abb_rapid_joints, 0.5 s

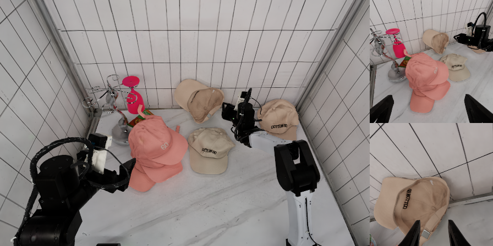R joints 14 129 88 26 1 30, 623 -146 161, 94 22 -26, 7 -88 -47, 36. L joints 0 41 71 -53 20 8, 215 246 384, 86 -35 -38, -38 -93 0, 91. Camera -96 61 903, 64 0 -77, -1 -100 0
T_ROB_R: MoveAbsJ [14.1,128.6,88.5,25.6,1.4,29.6], vmax, fine, tool0;
T_ROB_R: g_MoveTo 36.1;
T_ROB_L: MoveAbsJ [-0.1,40.7,70.9,-53.5,19.9,8.0], vmax, fine, tool0;
T_ROB_L: g_MoveTo 91.3;

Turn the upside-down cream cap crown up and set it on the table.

T_ROB_R: MoveAbsJ [8.6,148.2,107.8,28.7,-8.6,12.7], vmax, fine, tool0;
T_ROB_R: g_MoveTo 35.8;
T_ROB_L: g_MoveTo 91.1;
